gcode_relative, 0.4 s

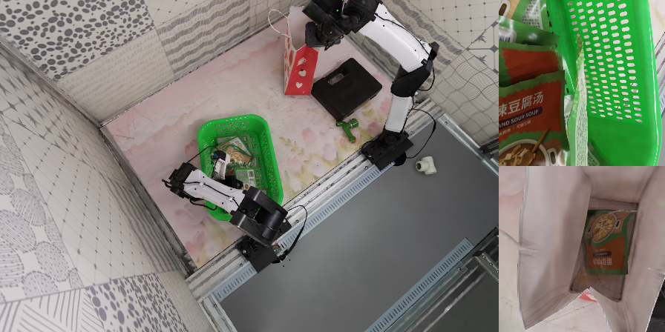R 395 -174 306, 49 -17 -85, -45 -89 -9, 30. L 181 281 137, -15 -68 -72, -51 -57 64, 4. Camera -15 389 1033, 24 -19 -95, -59 -81 1

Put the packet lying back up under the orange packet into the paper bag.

T1 G91 G1 X-0.1 Y-0.7 Z0.0 A-0.4 B-0.1 C0.1 S29.9
T2 G91 G1 X0.7 Y-0.2 Z-0.1 A0.0 B0.0 C0.0 S0.0
